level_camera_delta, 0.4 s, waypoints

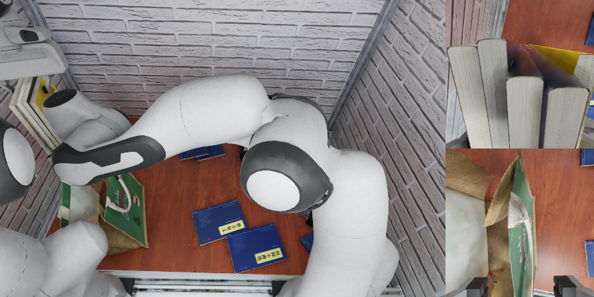R -323 623 391, 2 100 -5, 98 0 21, 53. L -471 408 510, 9 94 -32, 96 0 28, 57. Camera 891, 2 78 63, 100 -3 0

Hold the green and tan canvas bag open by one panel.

R496516499500500500502 L499500501500500500459
